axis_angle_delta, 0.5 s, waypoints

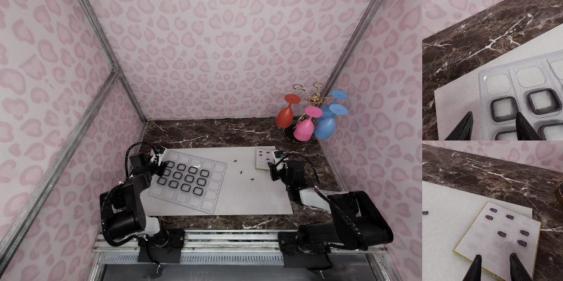R 348 -222 80, 84 25 -48, 32 -94 8, 32. L 356 349 88, 78 -23 -58, -41 -90 -19, 48. Camera -117 36 887, 60 6 -79, 4 -100 -5

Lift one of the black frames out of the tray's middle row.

right position: -0.8 9.5 0.5; rotation: 0.01 0.10 1.00 24.2; gripper: 3.0
left position: -1.1 -0.4 -0.4; rotation: 0.30 0.30 -0.90 27.0; gripper: 4.8
